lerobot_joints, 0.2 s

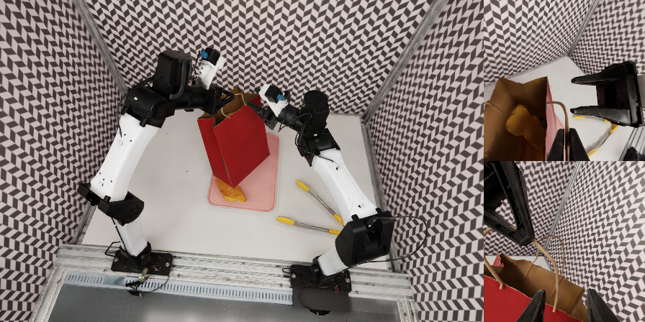R joints 21 90 84 7 -40 -23, 408 -38 422, 50 87 0, 80 -46 40, 40. L joints -29 105 138 -62 21 -11, 380 29 451, 55 -70 -46, -62 -71 33, 3. Camera -130 -41 975, 51 3 -86, 8 -100 1
{"right_j1.pos": 20.7, "right_j2.pos": 89.5, "right_j3.pos": 83.8, "right_j4.pos": 6.7, "right_j5.pos": -40.1, "right_j6.pos": -23.5, "right_grip.pos": 43, "left_j1.pos": -29.0, "left_j2.pos": 104.5, "left_j3.pos": 137.8, "left_j4.pos": -62.2, "left_j5.pos": 20.6, "left_j6.pos": -10.9, "left_grip.pos": 3}

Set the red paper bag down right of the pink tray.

{"right_j1.pos": 20.7, "right_j2.pos": 89.5, "right_j3.pos": 83.8, "right_j4.pos": 6.7, "right_j5.pos": -40.1, "right_j6.pos": -23.5, "right_grip.pos": 43, "left_j1.pos": -28.9, "left_j2.pos": 104.3, "left_j3.pos": 138.0, "left_j4.pos": -62.2, "left_j5.pos": 20.7, "left_j6.pos": -10.8, "left_grip.pos": 1}
